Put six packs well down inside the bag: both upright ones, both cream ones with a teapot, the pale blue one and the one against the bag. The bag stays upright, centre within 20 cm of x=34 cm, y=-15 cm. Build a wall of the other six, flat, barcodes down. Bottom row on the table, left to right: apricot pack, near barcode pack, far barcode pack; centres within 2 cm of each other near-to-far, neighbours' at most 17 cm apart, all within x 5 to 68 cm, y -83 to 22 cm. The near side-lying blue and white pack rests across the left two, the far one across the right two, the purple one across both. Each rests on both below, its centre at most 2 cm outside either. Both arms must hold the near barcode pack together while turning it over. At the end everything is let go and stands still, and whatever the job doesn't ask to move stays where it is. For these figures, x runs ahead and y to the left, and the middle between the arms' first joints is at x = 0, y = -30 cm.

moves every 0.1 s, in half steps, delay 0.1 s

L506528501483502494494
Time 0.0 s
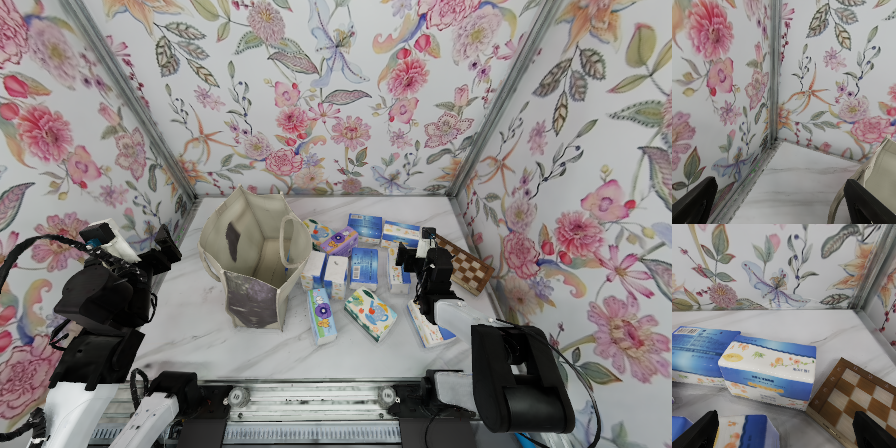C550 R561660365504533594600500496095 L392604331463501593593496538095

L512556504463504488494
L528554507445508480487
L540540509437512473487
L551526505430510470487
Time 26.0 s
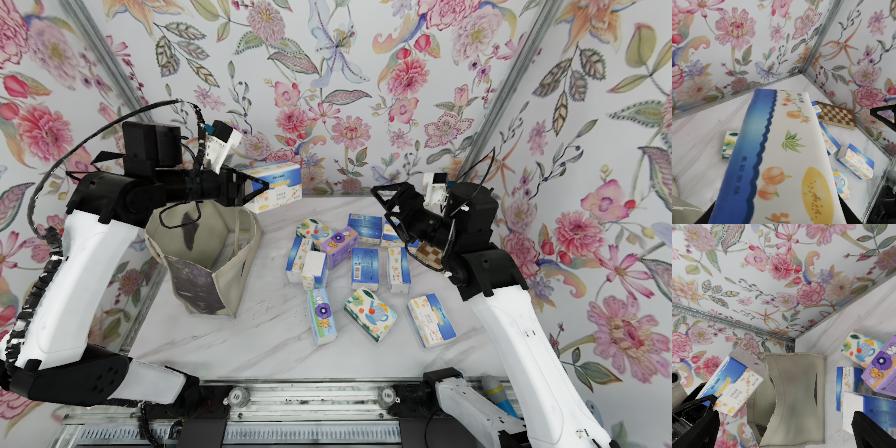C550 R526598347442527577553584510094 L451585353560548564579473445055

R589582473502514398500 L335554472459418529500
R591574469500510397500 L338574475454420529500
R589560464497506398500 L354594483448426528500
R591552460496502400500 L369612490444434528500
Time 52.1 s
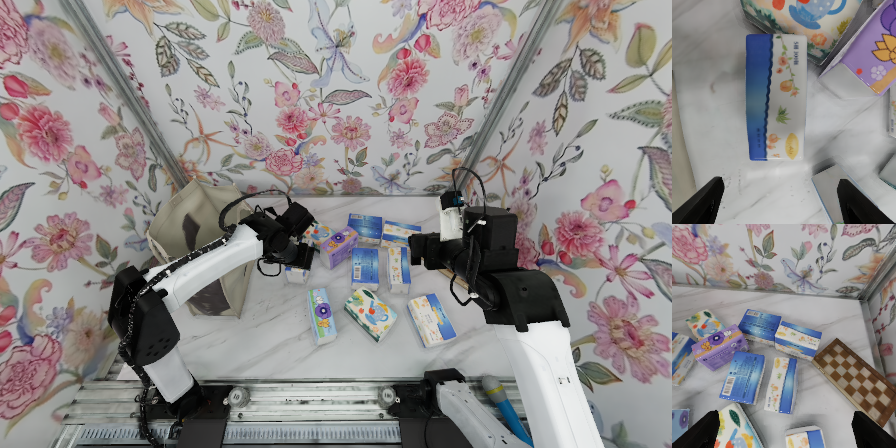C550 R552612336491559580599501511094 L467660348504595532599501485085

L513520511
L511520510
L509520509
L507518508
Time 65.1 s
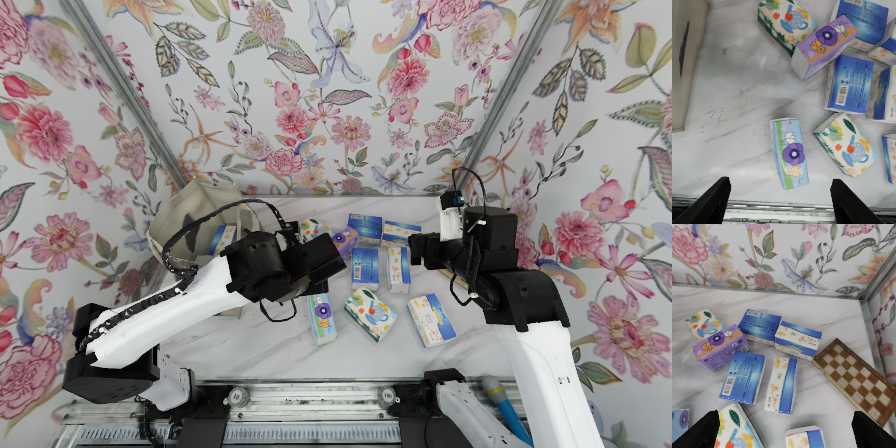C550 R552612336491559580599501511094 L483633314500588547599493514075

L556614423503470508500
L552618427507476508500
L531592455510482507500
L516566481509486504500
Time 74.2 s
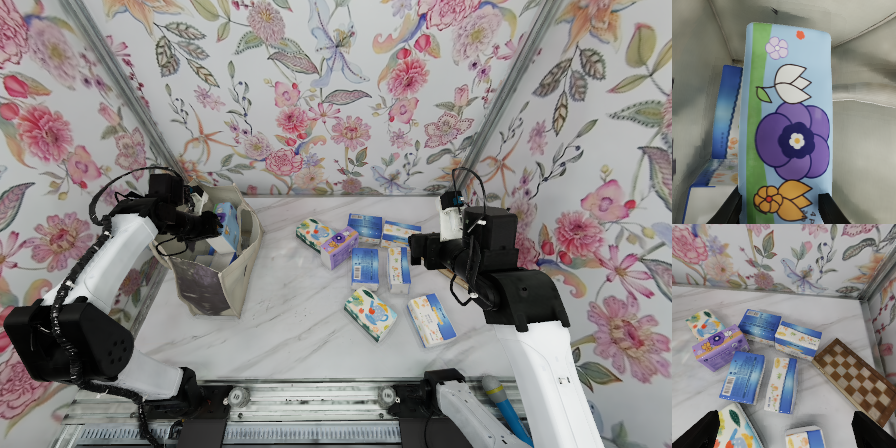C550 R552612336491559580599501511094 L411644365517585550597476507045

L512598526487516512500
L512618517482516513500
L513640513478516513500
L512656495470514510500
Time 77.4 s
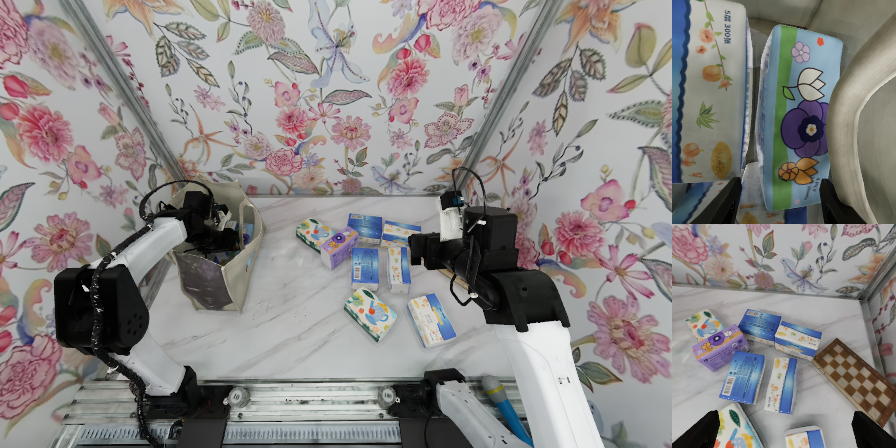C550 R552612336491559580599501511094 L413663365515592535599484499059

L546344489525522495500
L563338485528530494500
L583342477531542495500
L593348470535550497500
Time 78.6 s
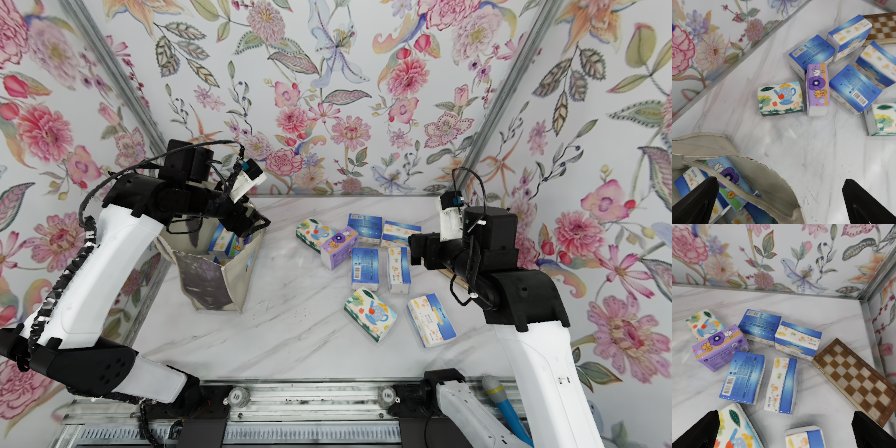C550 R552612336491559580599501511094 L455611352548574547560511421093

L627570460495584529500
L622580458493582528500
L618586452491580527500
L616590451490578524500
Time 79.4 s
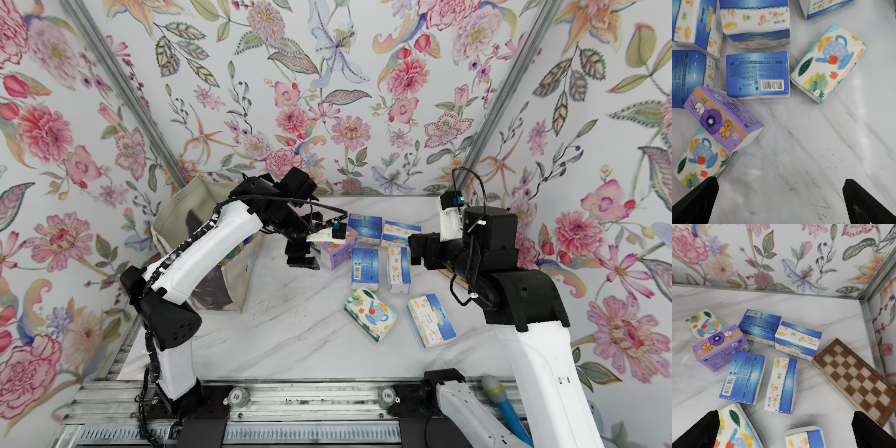C550 R552612336491559580599501511094 L492640338541591502481510402093

L610612445491570513500
L608616444493568510500
L605618438492564507500
L599618435493560505500
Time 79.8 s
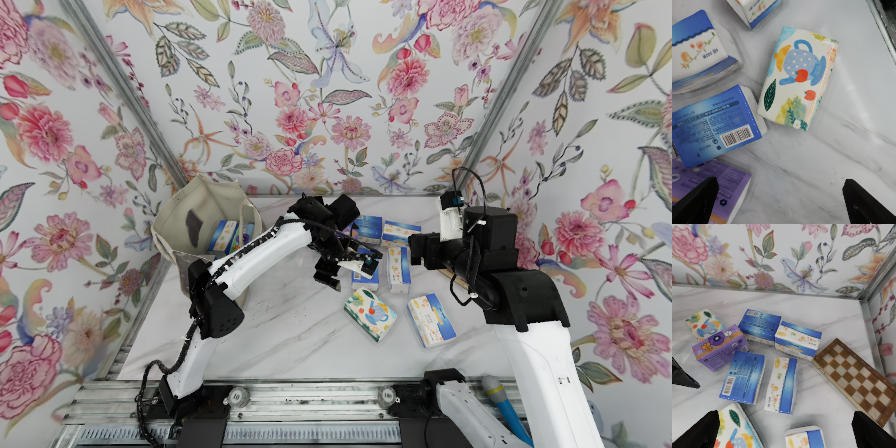C550 R552612336491559580599501511094 L510658330532594487448506415093

L577594449493546501500
L554570458493532501500
L529538477492518498500
L519516489493510496500
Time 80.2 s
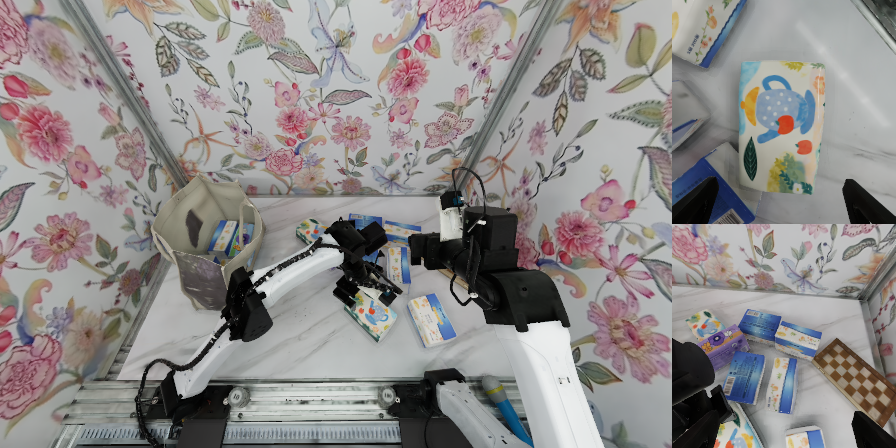C550 R552612336491559580599501511094 L520669323527595482432505427093

L511512492492504498500
L505518489491502500500
L504524488488502501500
L502524487487502503500
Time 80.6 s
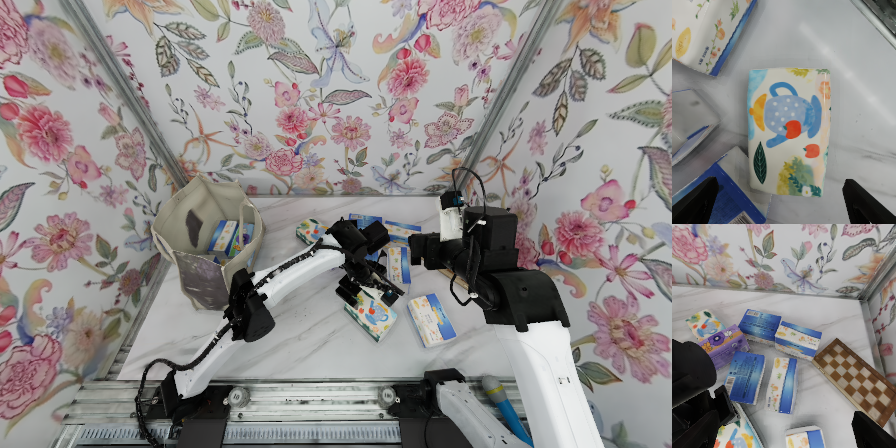C550 R552612336491559580599501511094 L521668324528594482431507428093

L502522487489500504500
L502516492492500503500
L500504496
L501492498
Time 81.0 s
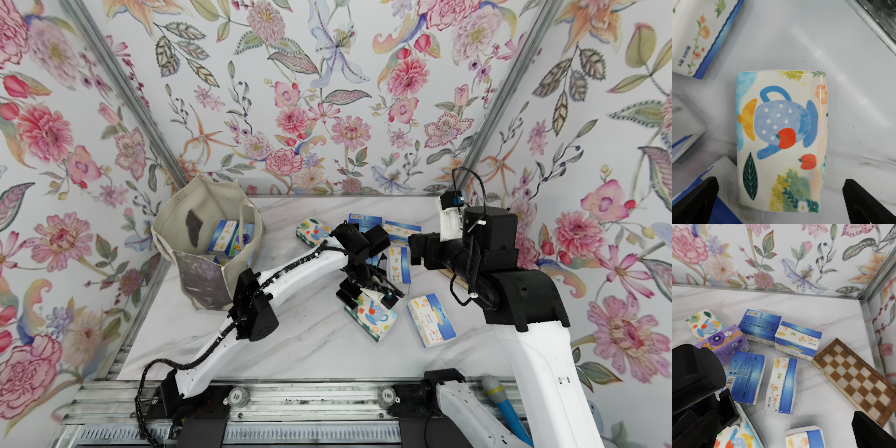C550 R552612336491559580599501511094 L521672322526594478430502428093

L502492501
L501492503
L501496503
hold
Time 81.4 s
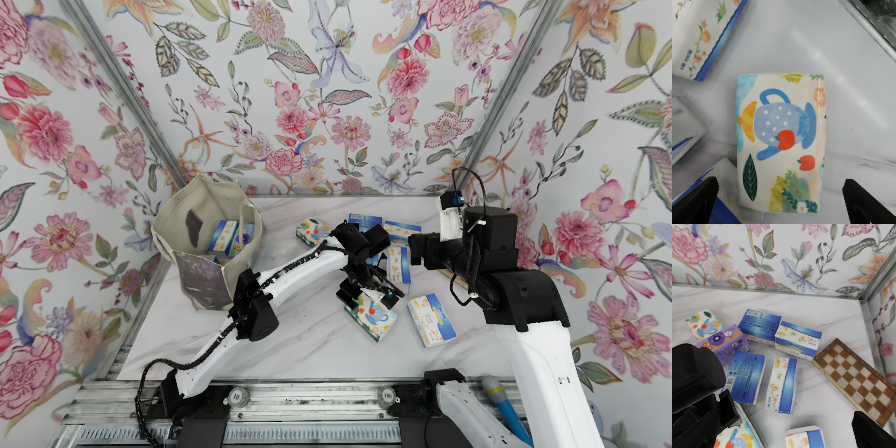C550 R552612336491559580599501511094 L521671322527594478430503429093

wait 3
L508512506503498499500
L519524512503496499500
L526556502502496501500
L531588491500496504500
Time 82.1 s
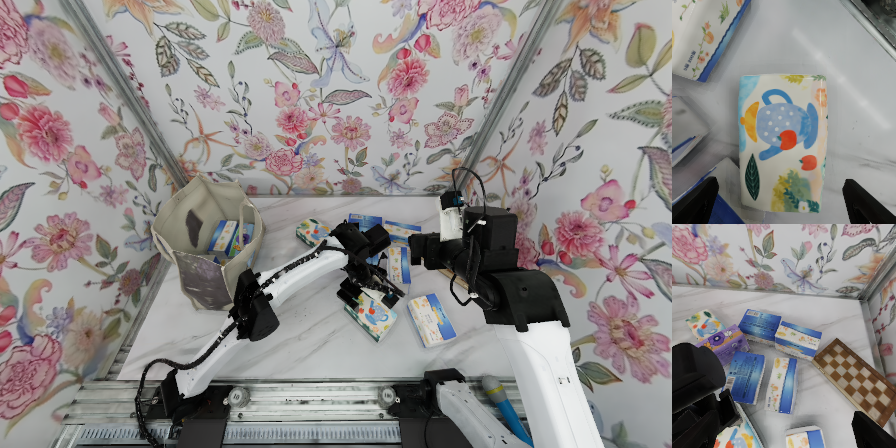C550 R552612336491559580599501511094 L523673323528593478431504428093

L521596481498496508500
L520590474498498508500
L514564480
L512544490503500504500
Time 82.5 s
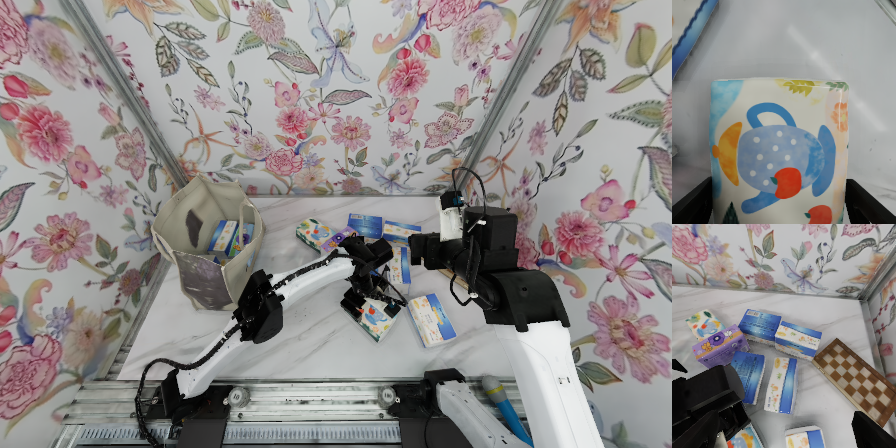C550 R552612336491559580599501511094 L524686319524594475431498428093

L507526499
L505516503
L504514502
L504512502
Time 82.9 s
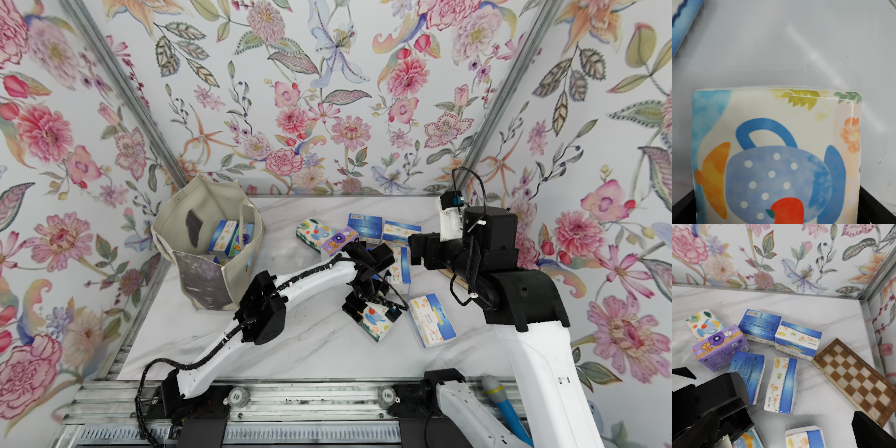C550 R552612336491559580599501511094 L525687319524594475431498428093

L502512501504498502494
L502512501504498502494
L501512498504498502487
L499510497501500503487
L499504497501500503487
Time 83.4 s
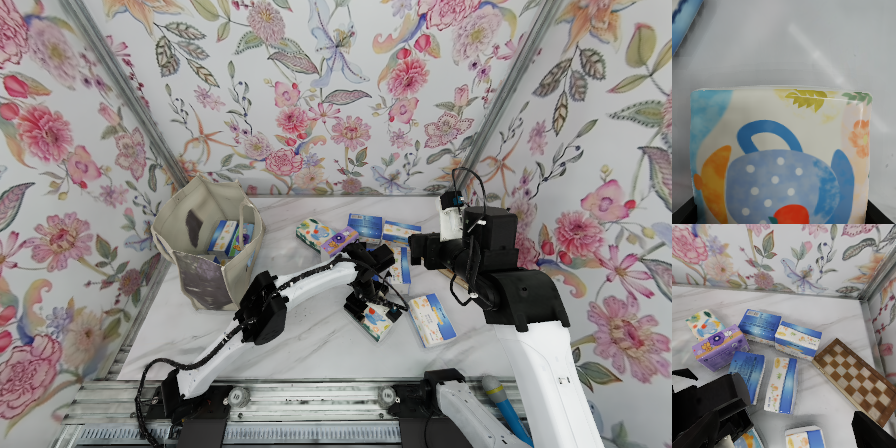C550 R552612336491559580599501511094 L525688319524594476431499427080

L497504496501500503487
L499504497499500502487
L498504499500500500487
L496502498500500500494
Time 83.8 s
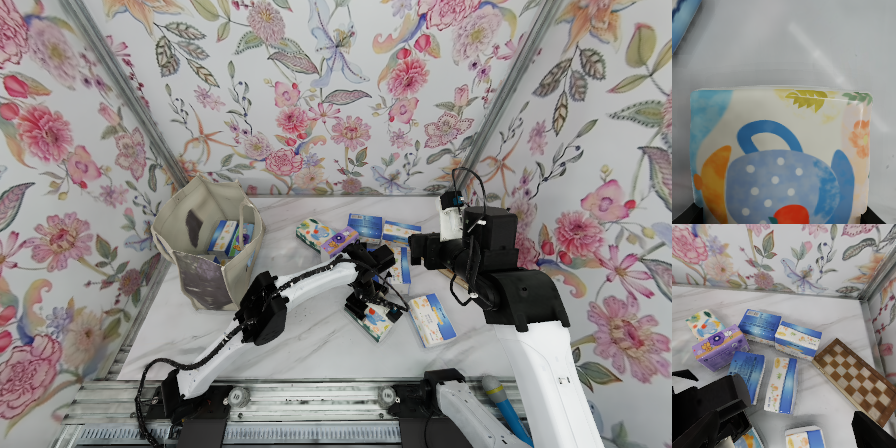C550 R552612336491559580599501511094 L525689319524594477432499427076

L497502496499500502494
L496502498499500502494
L498500499500500500504
hold
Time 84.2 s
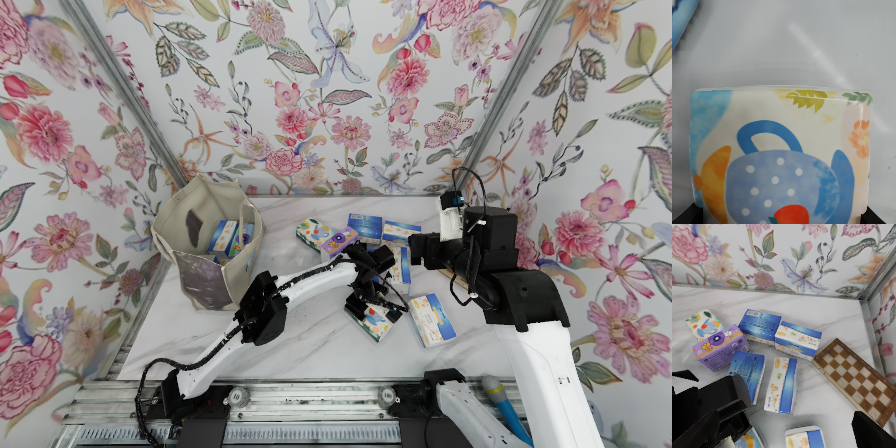C550 R552612336491559580599501511094 L525689319524594477432499427076

hold
hold
hold
L496490494
L496480489
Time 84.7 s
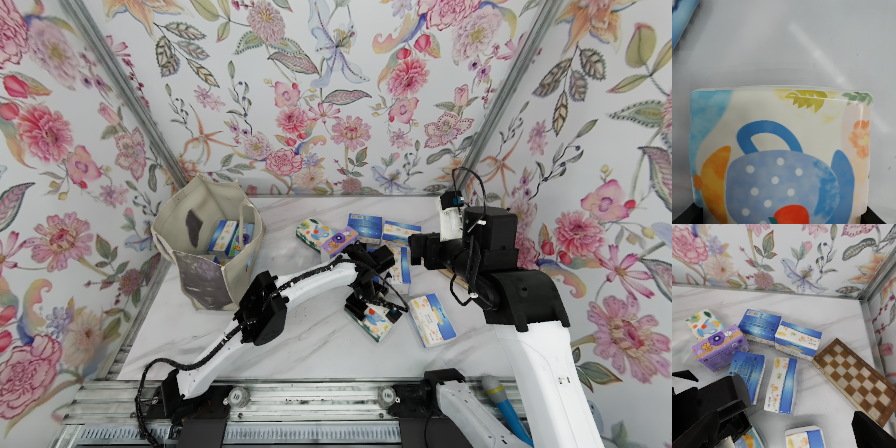C550 R552612336491559580599501511094 L525689319524594477432500427076

L495446484501498498500
L495410479503496495500
L485376495504484491500
L476344517507472486500
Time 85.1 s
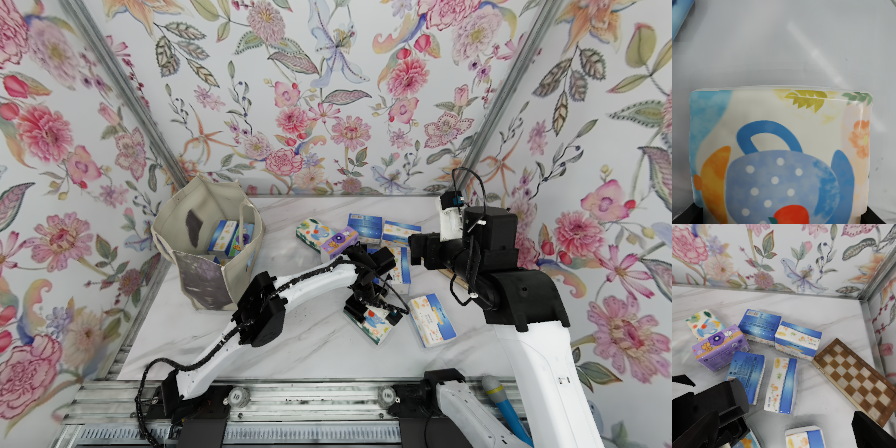C550 R552612336491559580599501511094 L524686316522595477433497426076

L462316546511458479500
L448304564512448475500
R501502498499502502500 L430308577513438473500
R503502499 L422316580513434473500
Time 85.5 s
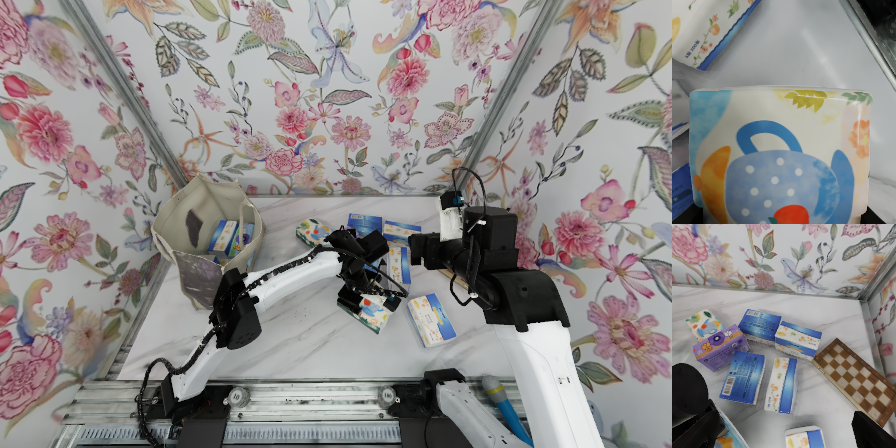C550 R552612336491559580599501511094 L517663322532594487450505413076

R496520504490506506500 L421324577515434470500
R486536511483508512500 L425324574519434467500
R463580529464508513500 L421326573521434462500
R444614541448510514500 L421324574525432459500
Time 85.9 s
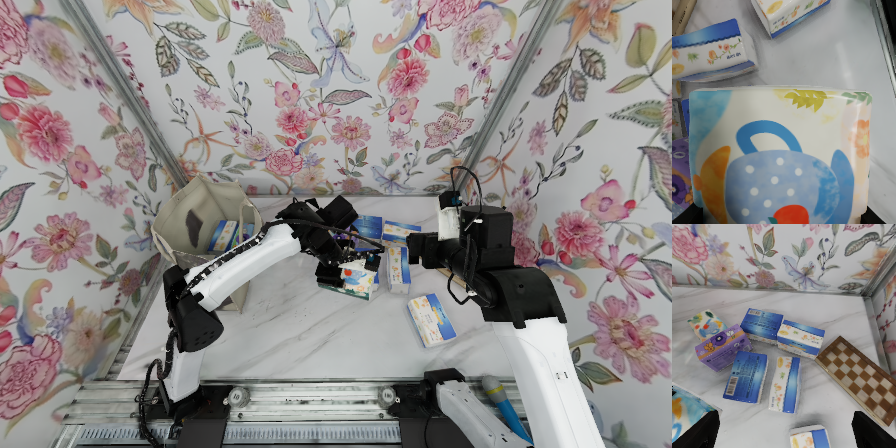C550 R550615337489563577599505510094 L503642332542591504482513403076

R431644548439514510500 L414326573527432455500
R429652549439518505500 L410326573528430453500
R430646541449524499500 L402334572526428453500
R431634539458528495500 L395338568526426453500
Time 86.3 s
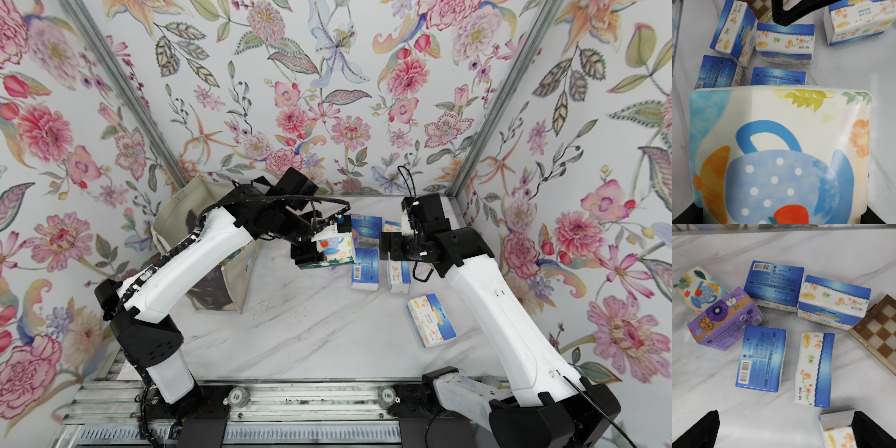C550 R536640346489585551599510504094 L488623341549582528519521404076

R429634539467526490500 L387350566525424454500
R429634540471524486500 L377358564525424454500
R445598533483520489500 L367374561524422456500
R462566528491516491500 L361386560523420458500
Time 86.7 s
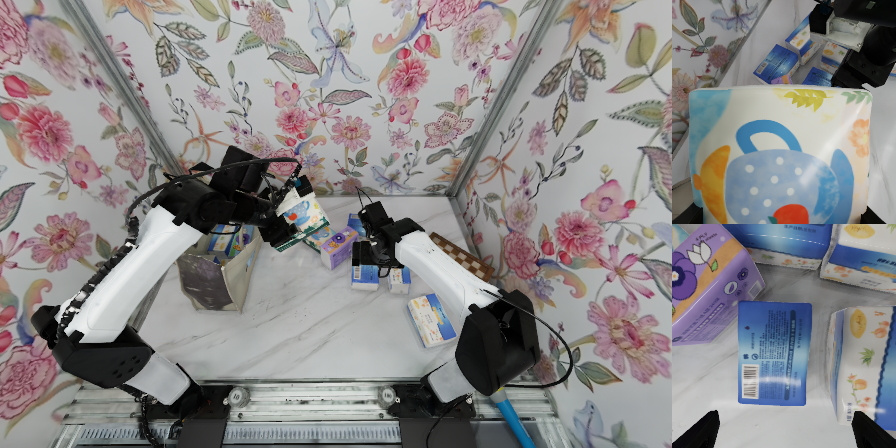C550 R523665350499595531600502496094 L469609349545573551557520420076

R486524520500512496500 L355408557521418463500
R496500516504510496500 L352424556520418465500
R502494510504506496500 L349448552517420470500
R504496506502504496500 L346464549515420474500
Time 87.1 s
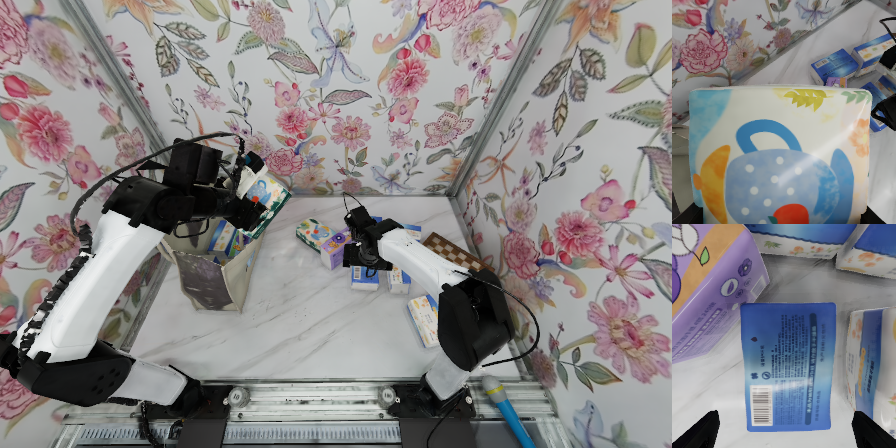C550 R521668352501595531600501492094 L445607356528570565586511451076

R505500503 L351482544515426479500
R505500503 L356494542515430483500
R504500502 L373512544513442488500
R504502500 L387522551513452493500
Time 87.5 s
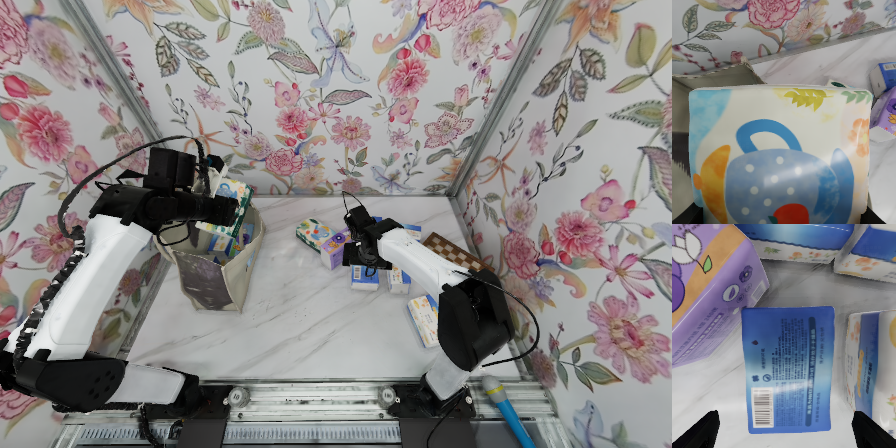C550 R521667353502594533600501491094 L423617361506575566599505485076

R504504496 L412544561510470498500
R503506495 L428566573506482501500
R503504495 L447586579502494501500
R502504496 L460594581501502503500
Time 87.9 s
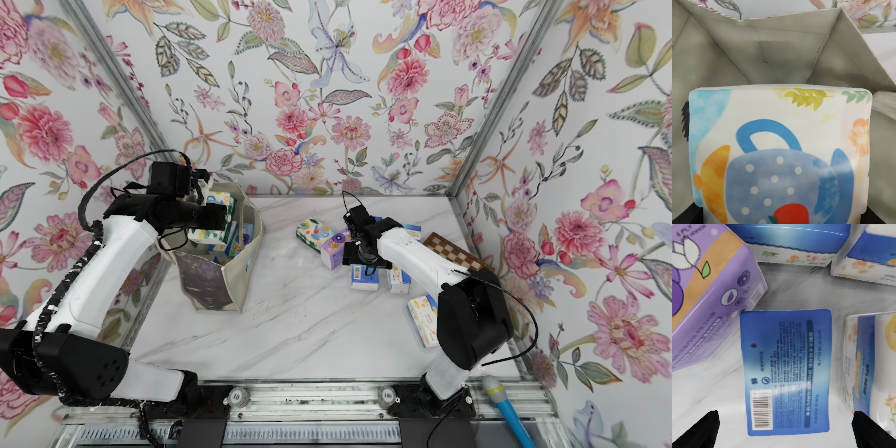C550 R521667353503595532600500491094 L410636366497582558600504499076

L471578572506508501500
L478562567511510501500
L484540555515510501500
L487526545518508500500
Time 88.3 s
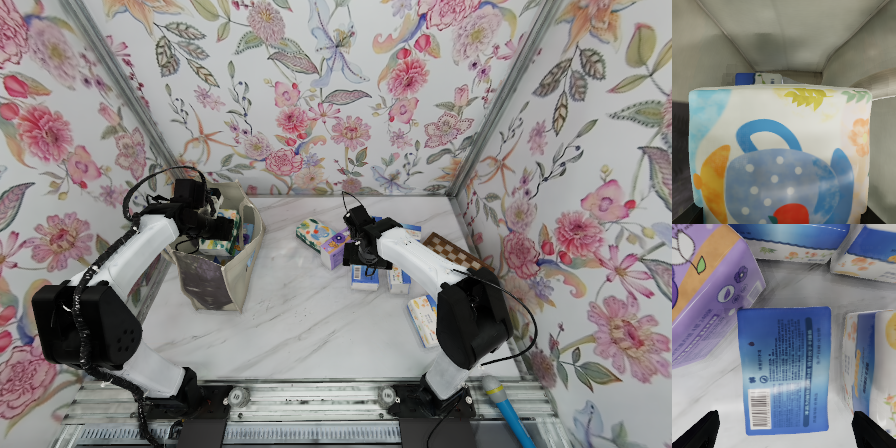C550 R522668353503595532600500491094 L408655371498587550600504496076

L488514532515504501500
L489496530515504501500
L489474535518502500500
L489470535518502500500
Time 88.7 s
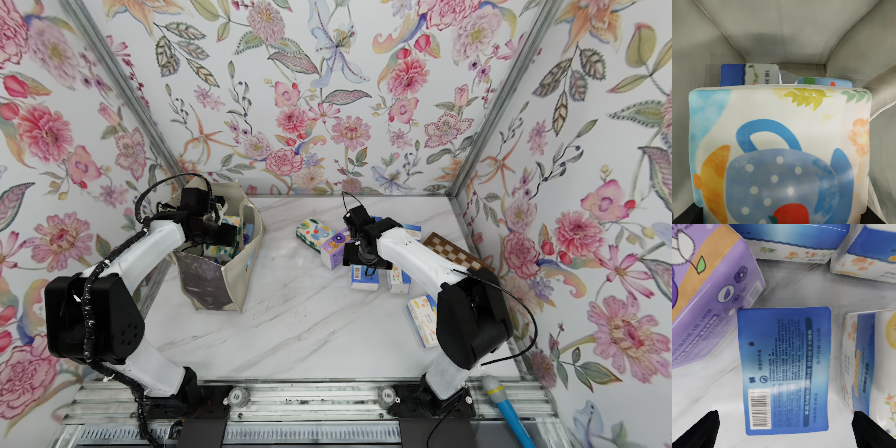C550 R522668353503595532600500491094 L407661371499587549600504495076

L488470532517502502500
L488472532517502502500
L488470532517502502519
L489472530517502502519
